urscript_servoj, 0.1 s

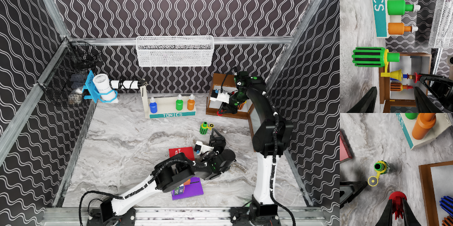R joints 3 129 130 -81 -24 -67, 469 -212 163, 13 42 -90, 95 -30 0, 15. L joints -68 153 103 47 -73 -94, 373 -170 86, 99 10 -2, 2 1 100, 58. Camera -122 51 888, 62 1 -78, 0 -100 -1
servoj([0.0459, 2.2592, 2.2675, -1.4062, -0.4261, -1.1777]) # right
rq_move(214) # right
servoj([-1.1844, 2.6692, 1.7999, 0.8142, -1.2736, -1.6404]) # left
rq_move(96) # left

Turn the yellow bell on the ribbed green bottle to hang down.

rq_move(255) # right
servoj([-1.1714, 2.6891, 1.8203, 0.8014, -1.2559, -1.6371]) # left
rq_move(95) # left
